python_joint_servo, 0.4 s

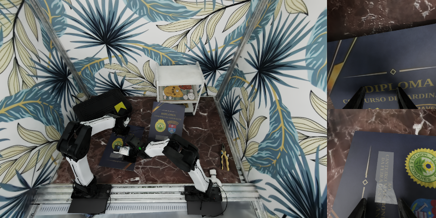R joints 61 120 68 5 -18 -21, 195 167 24, 2 72 -70, 100 -2 1, 48. L joints -19 107 67 -37 -7 -2, 358 200 26, 22 4 -97, -28 -96 -10, 45. Camera -116 -67 895, 63 -1 -78, 2 -100 3
right.servo_j([1.063, 2.095, 1.186, 0.084, -0.310, -0.373])
right.gripper.move(0.048)
left.servo_j([-0.337, 1.874, 1.165, -0.647, -0.126, -0.028])
left.gripper.move(0.045)

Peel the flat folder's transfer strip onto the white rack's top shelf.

right.servo_j([1.071, 2.133, 1.221, 0.114, -0.304, -0.369])
left.servo_j([-0.348, 1.895, 1.104, -0.621, -0.106, -0.013])
